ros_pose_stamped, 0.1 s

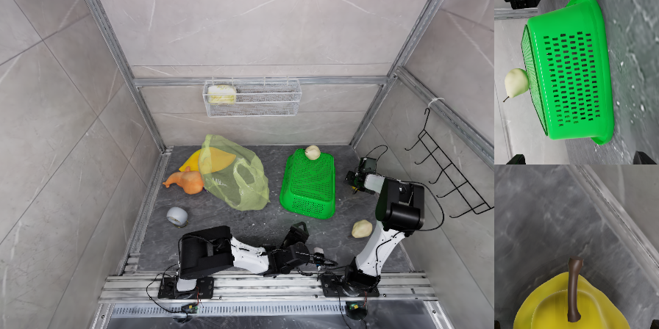R 443 -495 40, 46 -42 -78, -57 -81 11, 90. L 179 -132 105, 77 -52 -37, -30 22 -93, 67. Camera -123 76 883, 64 0 -77, -1 -100 0
right_pose: {position: {x: 0.4433, y: -0.4955, z: 0.0401}, orientation: {x: 0.905, y: -0.269, z: 0.296, w: 0.146}}
right_gripper: {position: 0.0900}
left_pose: {position: {x: 0.1792, y: -0.1322, z: 0.1048}, orientation: {x: -0.384, y: 0.733, z: -0.492, w: 0.269}}
left_gripper: {position: 0.0675}

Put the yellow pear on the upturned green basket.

right_pose: {position: {x: 0.4472, y: -0.4968, z: 0.0319}, orientation: {x: 0.907, y: -0.268, z: 0.290, w: 0.146}}
left_pose: {position: {x: 0.1792, y: -0.1322, z: 0.1049}, orientation: {x: -0.384, y: 0.733, z: -0.492, w: 0.269}}
left_gripper: {position: 0.0680}
